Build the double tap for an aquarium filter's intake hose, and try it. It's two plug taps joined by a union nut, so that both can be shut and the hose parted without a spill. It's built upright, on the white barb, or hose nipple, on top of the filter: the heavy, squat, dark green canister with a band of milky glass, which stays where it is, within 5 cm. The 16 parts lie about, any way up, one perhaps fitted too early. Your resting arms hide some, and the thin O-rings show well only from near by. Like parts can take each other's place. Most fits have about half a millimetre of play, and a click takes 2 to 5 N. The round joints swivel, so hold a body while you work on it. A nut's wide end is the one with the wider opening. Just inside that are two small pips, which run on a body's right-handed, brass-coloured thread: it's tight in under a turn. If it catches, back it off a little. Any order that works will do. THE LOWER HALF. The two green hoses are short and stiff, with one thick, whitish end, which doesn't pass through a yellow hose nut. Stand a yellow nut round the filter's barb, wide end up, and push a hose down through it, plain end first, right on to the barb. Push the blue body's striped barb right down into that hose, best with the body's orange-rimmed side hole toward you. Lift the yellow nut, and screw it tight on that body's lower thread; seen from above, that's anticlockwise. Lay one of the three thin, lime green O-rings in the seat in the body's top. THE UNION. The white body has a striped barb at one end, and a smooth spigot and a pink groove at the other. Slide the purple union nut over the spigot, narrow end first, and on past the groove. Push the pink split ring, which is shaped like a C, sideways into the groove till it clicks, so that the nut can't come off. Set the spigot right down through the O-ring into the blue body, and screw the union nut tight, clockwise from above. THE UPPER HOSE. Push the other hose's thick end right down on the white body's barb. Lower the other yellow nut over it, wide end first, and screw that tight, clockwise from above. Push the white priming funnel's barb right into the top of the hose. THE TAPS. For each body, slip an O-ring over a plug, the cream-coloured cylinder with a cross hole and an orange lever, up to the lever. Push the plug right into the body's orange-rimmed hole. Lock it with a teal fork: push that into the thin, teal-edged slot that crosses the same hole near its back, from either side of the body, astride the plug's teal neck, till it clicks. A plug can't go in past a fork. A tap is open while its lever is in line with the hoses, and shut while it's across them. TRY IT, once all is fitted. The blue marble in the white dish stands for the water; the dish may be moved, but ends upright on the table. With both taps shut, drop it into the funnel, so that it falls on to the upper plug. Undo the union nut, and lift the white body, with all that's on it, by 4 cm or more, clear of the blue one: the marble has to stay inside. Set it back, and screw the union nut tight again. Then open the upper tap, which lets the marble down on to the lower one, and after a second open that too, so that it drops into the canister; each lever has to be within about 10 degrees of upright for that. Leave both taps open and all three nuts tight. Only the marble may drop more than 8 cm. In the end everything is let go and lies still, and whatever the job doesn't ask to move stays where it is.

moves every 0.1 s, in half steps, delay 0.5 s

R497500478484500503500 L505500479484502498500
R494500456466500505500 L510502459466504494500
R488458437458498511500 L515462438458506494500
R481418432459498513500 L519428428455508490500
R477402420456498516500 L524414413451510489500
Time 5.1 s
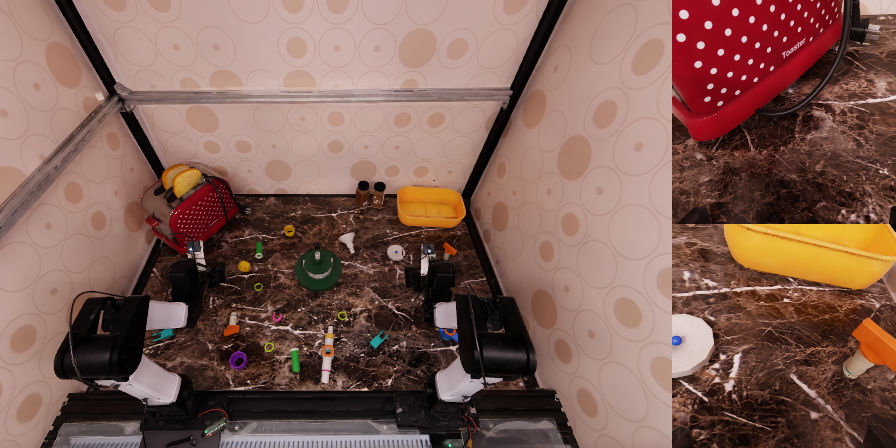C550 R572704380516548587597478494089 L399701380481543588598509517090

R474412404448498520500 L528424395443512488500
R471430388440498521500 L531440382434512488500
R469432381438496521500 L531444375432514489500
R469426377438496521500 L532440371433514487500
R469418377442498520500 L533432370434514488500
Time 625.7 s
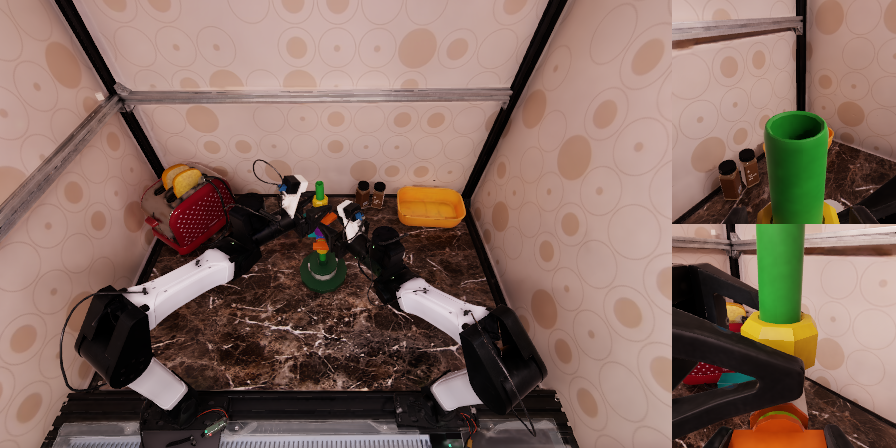C550 R494646378431497572572500569045 L493634383579500561561502421043

hold
L502516501495500502490
L502528501492502506490
R494500494500486500490 L507522492494516504490
R488500485499470502490 L512516483497530503490
R489500483500454500490 L511510481497544503490
R488500485500446500490 L513506481499552502490
R491500490498442499490 L513506488501554503490
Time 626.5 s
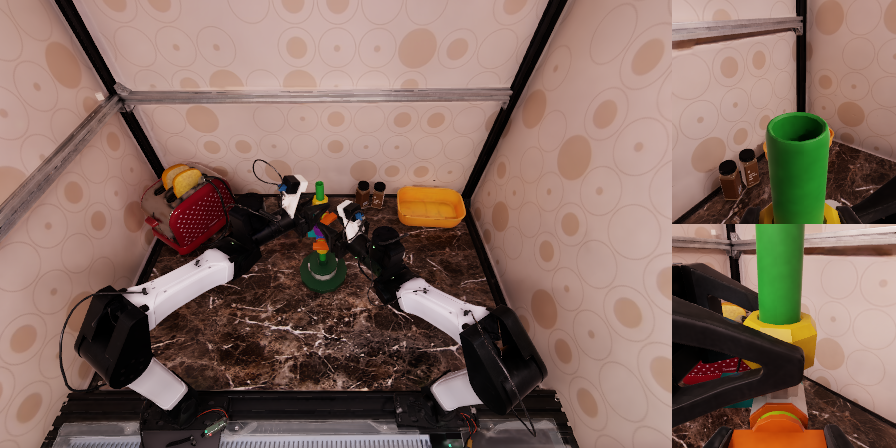C550 R494646378431497572572500569046 L493634383579500561561502421035

R492498493498442499490 L510506489502556501490
R494500492498442499490 L508506488502556501490
R494500492497442501490 L505508485501556503490
R496500494497448501490 L504508489501550503490
R498500495497456501490 L503506491502544501490
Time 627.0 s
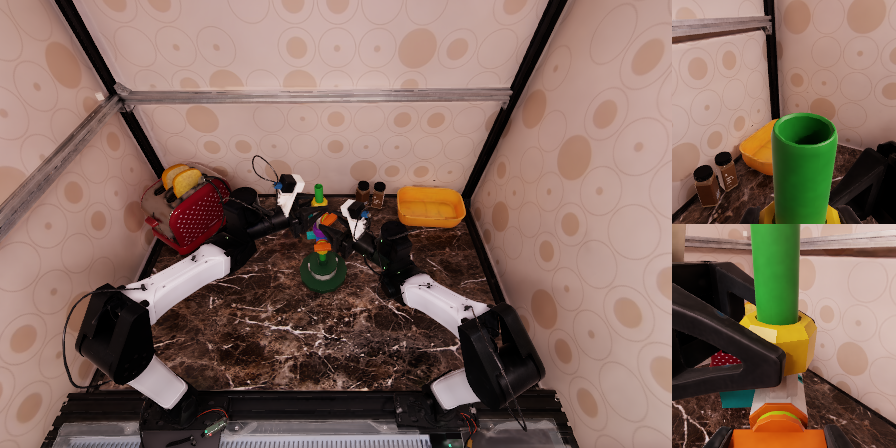C550 R494646377419497559559499581045 L493634381589501545545502411035

R499500496498460499490 L501506492502540501490
R496500492498468499490 L501506490502532501490
R498500493500472500490 L500506489504530501490
R498502493500472500490 L500504487506530500490
R499502497502472501490 L500504489509530499490
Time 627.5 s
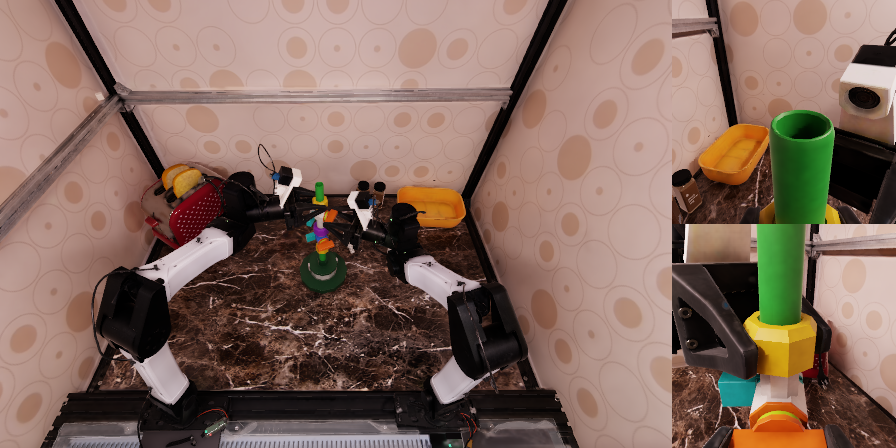C550 R495646379406497535535499594045 L493635382598501520520501402035

R498502493502474501490 L499504485511528500490
R499502491503478499490 L500504483511526498490
R500504487503480499490 L499504478513526498490
R498504487504480499490 L499504478513526498490
R498504487504482499490 L499504478513526498490
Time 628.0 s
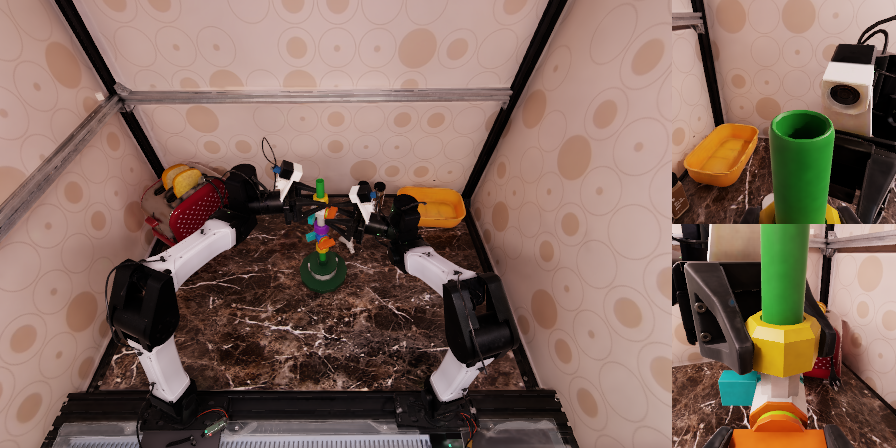C550 R496646381404498527527501596045 L493635384599502514514498401035

R498504489504482499490 L499504478513526498490
R500504489504482499490 L499504478513524498490
R500504489504482499490 L499504478511520498490
R498504489504482499490 L500504481511518498490
R500504489504482499490 L500504481511516500490
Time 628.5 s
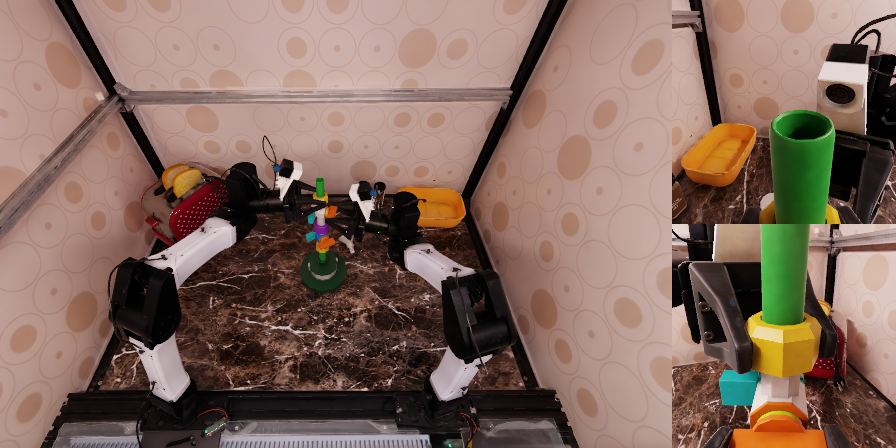C550 R496646382403498525525502597045 L493634385599502512512497401035

R500504489504482501490 L500504483509514499490
R499504491504482501490 L502504484508510501490
R499502491504484501490 L501504485508510501490
R499504491504484501490 L501504485506508500490
R501504492502484501490 L502502488506508500490
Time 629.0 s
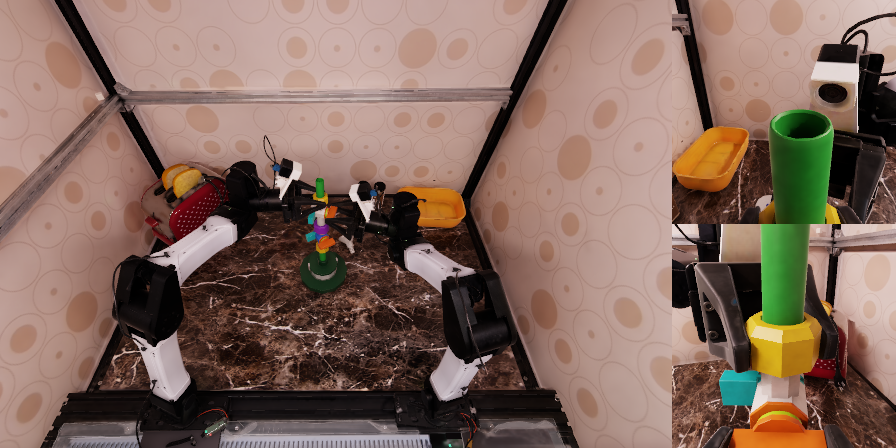C550 R495646382403498524524501597045 L493635384600501507507498400036

R501504492502484501490 L502502488504506499490
R500504494502484501490 L501502490504506499490
R500504494502484501490 L501504490504506499490
R500504494502484501490 L501504490504506501490
R500504494502484501490 L501504490504506501490
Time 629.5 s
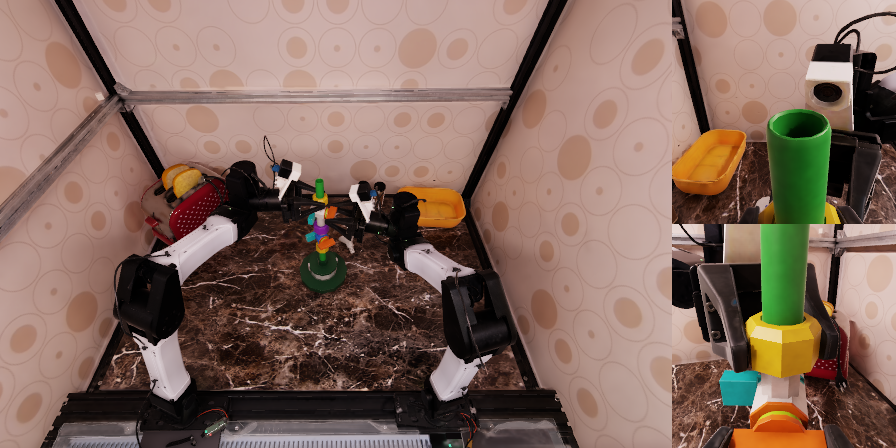C550 R495646381403498524524501597045 L493635384600501505505500400036

R500502494502486501490 L501502490
R500502494502486501490 L501502490
R500502494502486501490 L503502492
R500504494502486501490 L503502492
R500504494502486501490 L503502492
R500504494502486501490 L503502492
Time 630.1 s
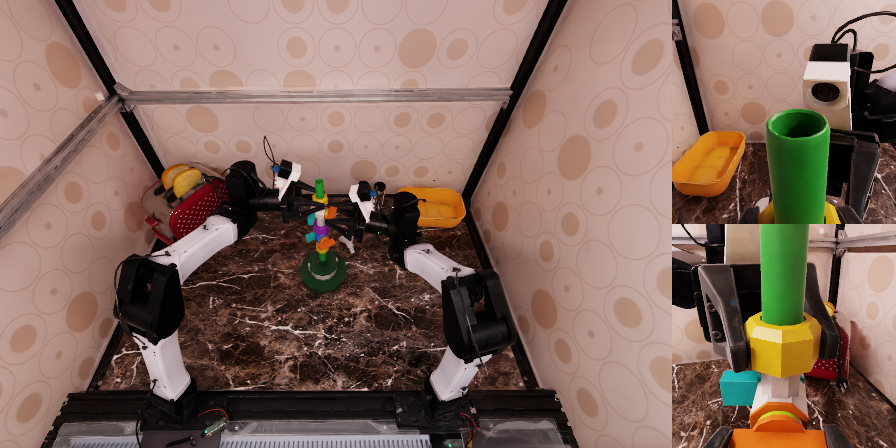C550 R495646381403498523523501597045 L493635383600501504504501400036

R500504494502486501490 L503502492
R499504496502486501490 L503502492
R501502496502486501490 L502502494
R501504496502486501490 L502502494
R501502496502486501490 L502502494
R501502496502486501490 L502502494
R501502496502486501490 L502502494
